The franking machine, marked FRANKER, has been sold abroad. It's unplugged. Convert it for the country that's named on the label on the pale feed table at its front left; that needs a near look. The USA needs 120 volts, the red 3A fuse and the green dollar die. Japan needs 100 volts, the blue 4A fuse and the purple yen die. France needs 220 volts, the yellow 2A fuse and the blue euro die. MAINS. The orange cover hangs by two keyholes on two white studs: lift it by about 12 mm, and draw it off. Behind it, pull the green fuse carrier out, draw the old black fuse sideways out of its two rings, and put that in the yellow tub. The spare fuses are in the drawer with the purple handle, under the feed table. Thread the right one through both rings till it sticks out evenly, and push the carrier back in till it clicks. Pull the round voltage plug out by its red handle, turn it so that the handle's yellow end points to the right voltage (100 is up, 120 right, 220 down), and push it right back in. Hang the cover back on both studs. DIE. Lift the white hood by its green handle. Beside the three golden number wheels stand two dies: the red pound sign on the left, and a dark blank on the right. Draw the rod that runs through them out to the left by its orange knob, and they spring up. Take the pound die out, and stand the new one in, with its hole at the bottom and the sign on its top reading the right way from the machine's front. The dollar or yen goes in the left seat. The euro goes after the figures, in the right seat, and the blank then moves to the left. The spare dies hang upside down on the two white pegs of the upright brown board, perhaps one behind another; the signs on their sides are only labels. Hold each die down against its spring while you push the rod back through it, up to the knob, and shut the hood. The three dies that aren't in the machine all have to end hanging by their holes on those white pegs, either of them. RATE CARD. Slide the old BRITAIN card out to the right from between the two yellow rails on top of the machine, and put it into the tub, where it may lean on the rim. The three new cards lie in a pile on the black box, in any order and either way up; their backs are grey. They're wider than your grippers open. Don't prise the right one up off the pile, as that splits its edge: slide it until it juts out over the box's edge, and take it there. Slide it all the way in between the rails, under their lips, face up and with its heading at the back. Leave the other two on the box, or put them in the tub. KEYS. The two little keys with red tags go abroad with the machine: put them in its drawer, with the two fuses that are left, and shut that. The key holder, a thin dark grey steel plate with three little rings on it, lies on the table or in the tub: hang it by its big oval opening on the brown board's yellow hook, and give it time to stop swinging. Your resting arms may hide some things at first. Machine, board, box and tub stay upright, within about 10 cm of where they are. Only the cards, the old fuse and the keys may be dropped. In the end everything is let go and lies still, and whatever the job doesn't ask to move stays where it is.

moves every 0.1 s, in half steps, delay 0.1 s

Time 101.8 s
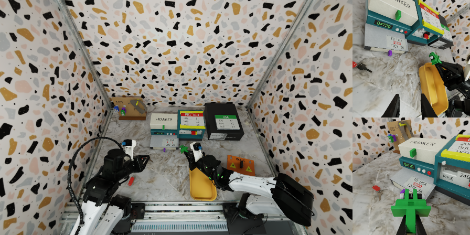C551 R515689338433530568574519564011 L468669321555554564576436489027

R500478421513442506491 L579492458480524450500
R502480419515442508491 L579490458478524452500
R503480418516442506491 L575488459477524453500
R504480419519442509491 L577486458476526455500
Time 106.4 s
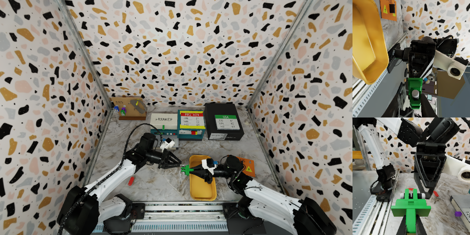C551 R519675308400507501501500600011 L506672316595525483526404503027

L515494492
L517500493
L517506496
L515510498495500503500
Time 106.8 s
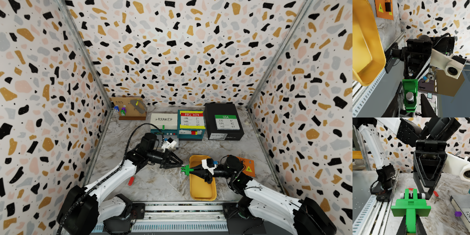C551 R519675308400507501501500600011 L508670315595524482524403501027

L510512498493500505500
L506510500493498505500
L503508500496498505500
L501508498
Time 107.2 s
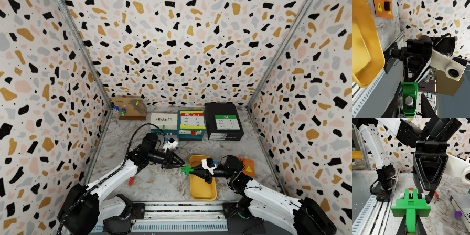C551 R519675308400507501501500600011 L509670315595524481524403502027

L501510498
L501508498496500505500
L501508498
L500508497
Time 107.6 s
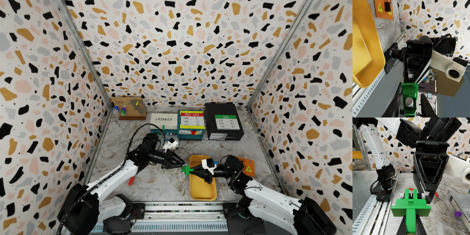C551 R519675308400507501501500600011 L510671315595524482525403502027

L500506497
hold
hold
hold
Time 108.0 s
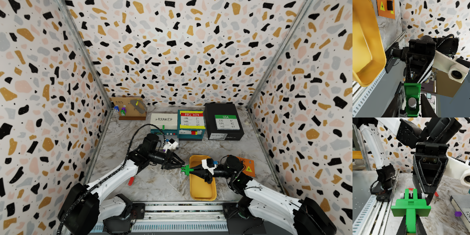C551 R519675308400507501501500600011 L510672315595525481526404503027

hold
hold
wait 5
R500500500500500500507 L500494500
L501492498
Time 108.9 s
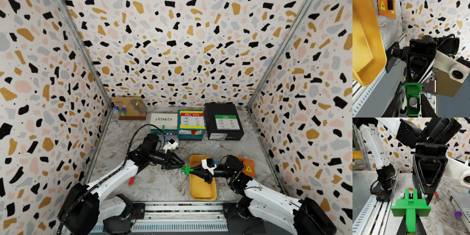C551 R519675308400507501501500600011 L510672315595525481527404504027

L501492498
L501492498
L502492501
L502492501
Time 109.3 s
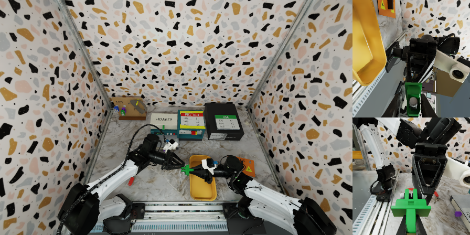C551 R519675308400507501501500600011 L510672314595525481527404504027

L502492501501498498495
L500492500501498498495
L499494502501498498494
L500492500501500498494
L500494500501500498494
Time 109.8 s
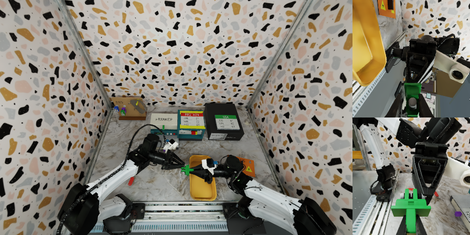C551 R519675308400507501501500600011 L510672314595526481527404504020

L500494500501500498494
L500496500501500498494
L500496500501500498494
L500498500501500498495
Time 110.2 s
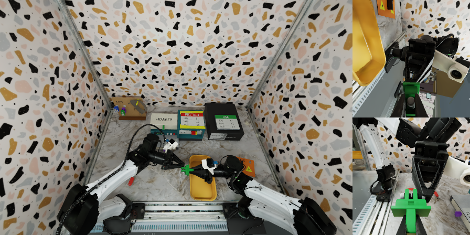C551 R519675308400507501501500600011 L510671314595525481527404504012

L500500500501500498495
L500500500501500498495
L500500500501500498495
L500500500500500500495
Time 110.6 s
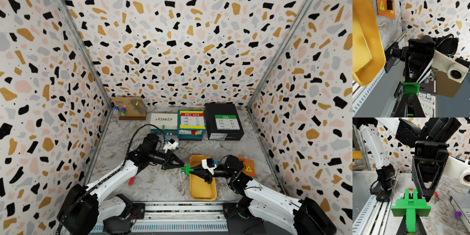C551 R519675308400507501501500600011 L510671314595525481526404504009

R500502497 L499500504500500500507
R500502494 L501502508
R499502489 L500502518
R499502486 L500502527
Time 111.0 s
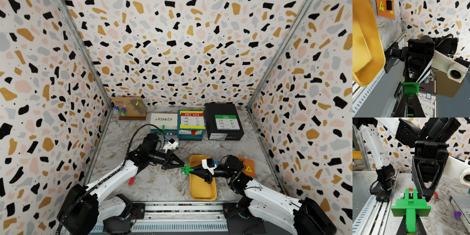C551 R519675308400507501501500600011 L510671315595525482526404503009

R499504483 L501502530
R497504479 L499504531
R496506478 L498506527
R496506480497496497500 L497508524
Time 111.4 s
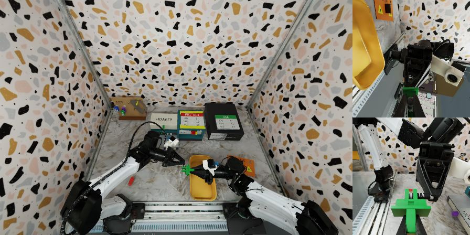C551 R519675307400506504504499600011 L511670318595524482525403502009

R496508483497496497500 L499508523
R498506490 L499510520495502503500
R497506495 L497512513493504502500
R497504495 L495512506493504502500
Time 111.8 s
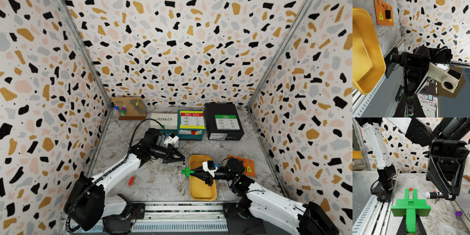C551 R519675306400507502502499600011 L511669322595525483525403501009

R497502495 L496512502493504502500
R498502496 L496510499493504502500
L497510497492504503500
L498510499492504503500
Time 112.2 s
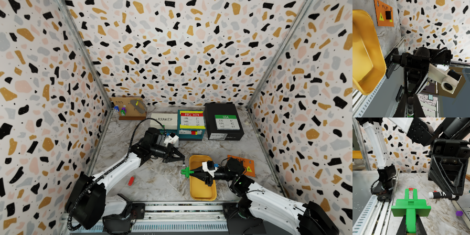C551 R519675305400507502502500600011 L511670323595524483525403500009

L497510500492504503500
L497510500493502502500
L497508497
L498504496
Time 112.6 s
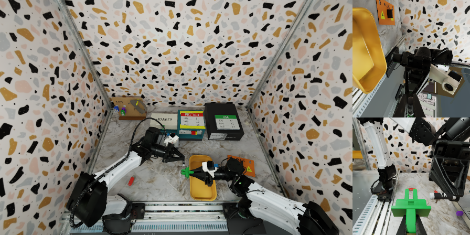C551 R519676305400507502502500600011 L511670323595525481526403502009

L498504496
L500504497
hold
hold
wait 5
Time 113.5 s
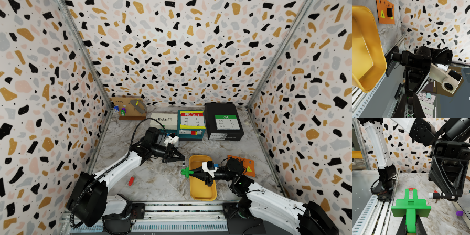C551 R519676305400507502502500600011 L510671322595525481526403503009

hold
hold
hold
L509510505502498504504
L519522509503496505500
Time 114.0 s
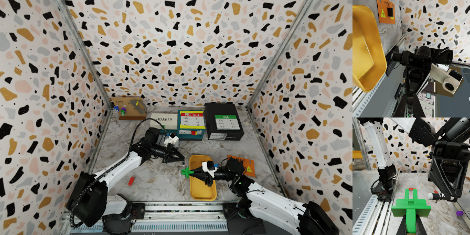C551 R519676305400507502502500600011 L510671322595525481526404504009

L537546516505490512500
L553564522505486518500
L556570525507484519500
L556568533510480519500
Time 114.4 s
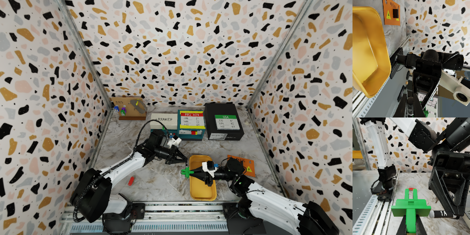C551 R519676305400507502502500600011 L516677323594530482531405503009

L556568539513478519500
L558568540513478519500
L559568541514478520500
L561564543515478519500
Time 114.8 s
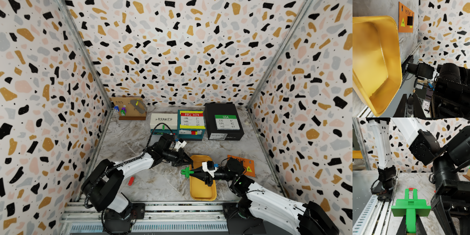C551 R519676305400507502502500600011 L524689325591540488541409504009

L560552544515478516500
L548526542516482509500
L544514544516484506500
L540508540517484504500
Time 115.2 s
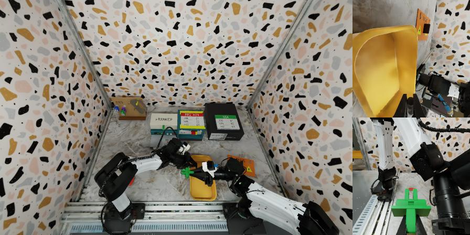C551 R519676305400507502502500600011 L530701326586550494550414505009

L541510536514486505500
L536512529512488505500
L533508529512490505500
L530502529511490502500
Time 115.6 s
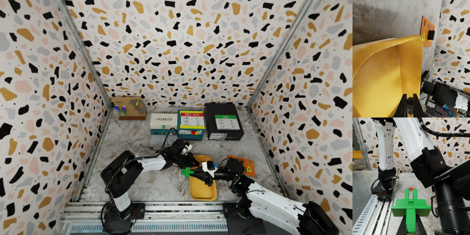C551 R519676305400507502502500600011 L534705329584554499554416504009

L527500527511492502500
L527500524510492501500
L527500524510492501500
L527500521510494501500
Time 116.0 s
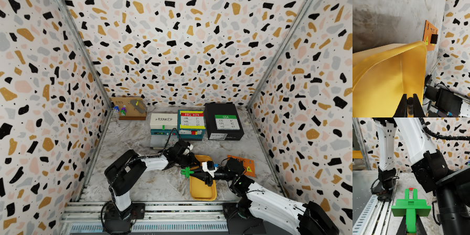C551 R519676305400507502502500600011 L536707330583556502556417504009

L523494520508494499500
L520490520508496499500
L518486519508496497500
L517486517508496497500
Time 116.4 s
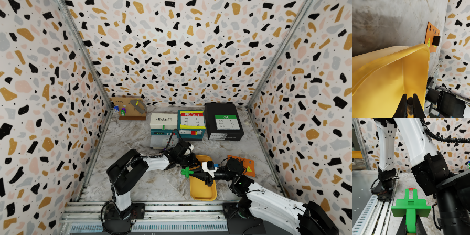C551 R519676305400507502502500600011 L537708330582557503557418504009

L515490516507496498526
L515490516507496498526
L512490513507498498517
L509492508
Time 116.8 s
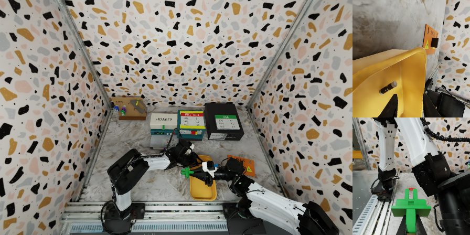C551 R519676305400507502502500600011 L539707332582556505556417503033

L505496504
hold
hold
hold
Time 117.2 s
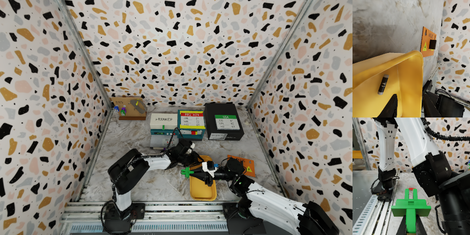C551 R519676305400507502502500600011 L540707332583556507556417502034

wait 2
L482480511
L465462522
L438460525504496511500
L415458524510490519500
L427464511510492519500
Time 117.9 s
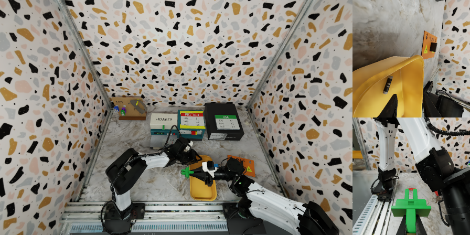C551 R519676305400507502502500600011 L535705336581558509558418502034

L418482506512490526500
L405508505511486536500
L415516500507486535500
L405522505508484539500
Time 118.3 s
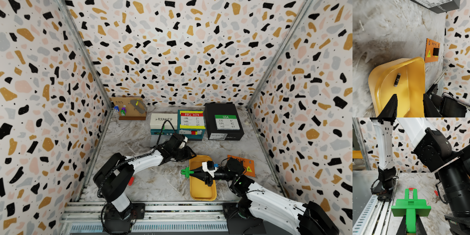C551 R519676305400507502502500600011 L527699339575564517565424498034

L397530506509484545500
L386538509511482552500
L382536511512482556500
L383536509511484557500
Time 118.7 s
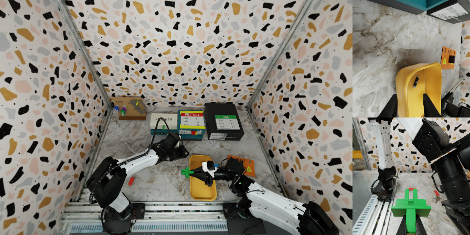C551 R519676305400507502502500600011 L516701342561574528578437499034

L383536509510486559500
L386532515508488560500
L389526520510490559500
L419512514507492543500
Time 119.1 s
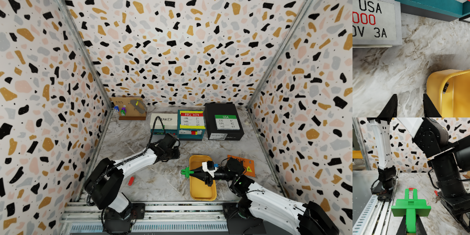C551 R519676305400507502502500600011 L503706344539585535591458500034

L424516514504494544500
L429522512502494544500
L430524516500494543500
L440524508498494533500
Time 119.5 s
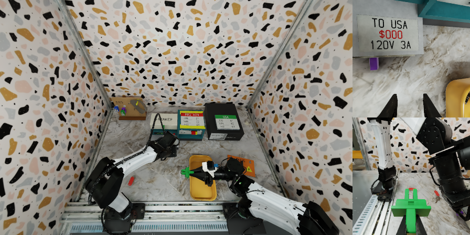C551 R519676305400507502502500600011 L496706348523588540597475500034

L444522504498496530500
L449518503496496529500
L451518505498496527500
L454516505496496526500
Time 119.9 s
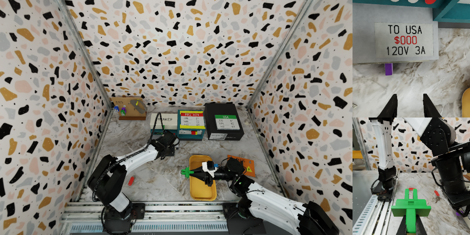C551 R519676305400507502502500600011 L492709351514590542599485500034

L453516502497494524500
L455514500496494523500
L455514500496494523500
L457512500494496522500
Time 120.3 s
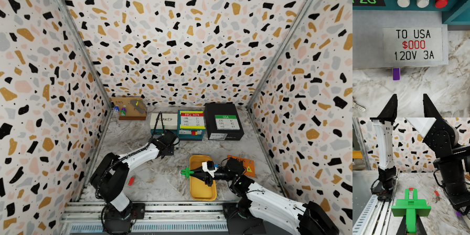C551 R519676305400507502502500600011 L489710353508590543600492500034

L463512497494496519500
L467510492494496516500
L468510488494496513500
L471508488495496512500
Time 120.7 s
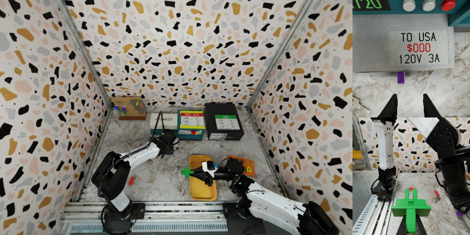C551 R519676305400507502502500600011 L488710354504590543600495500034

L471508488494496510500
L475508489495496509500
L481506491496496507500
L488504492
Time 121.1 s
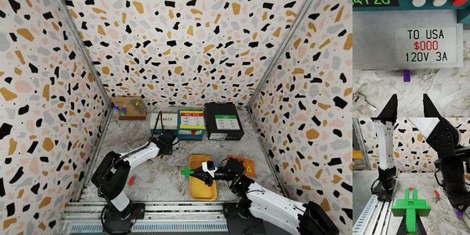C551 R519676305400507502502500600011 L485711353500591542600499501034

L494502495
L498502496
hold
hold
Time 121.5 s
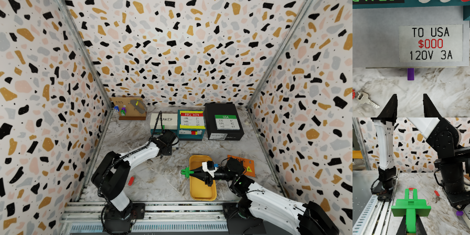C551 R519676305400507502502500600011 L484711353498591541600501502034

hold
L500514506
L499524513
L502546525503500497500
L504566538
L507568538
L512556537504502495500
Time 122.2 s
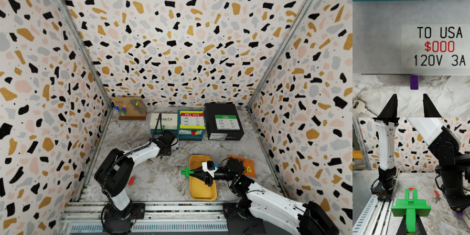C551 R519676305400507502502500600011 L483718355497591541600502504034

L518528529507504492500
L517512520507504492500
L514506512505504494493
L512506508501504496493
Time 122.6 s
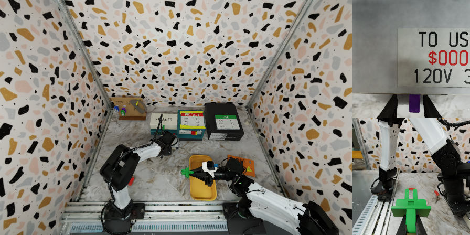C551 R519676305400507502502500600011 L483722358497591542600501504033

L509506505500504497486
L509506505500504497486
L507506504500504497486
L506506502500502497490
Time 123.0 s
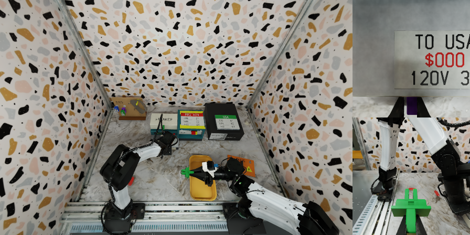C551 R519676305400507502502500600011 L484723359499590543600500503014

L502504501500500500492
L502504501500500500495
L502504501500500500495
L501504490493500499490
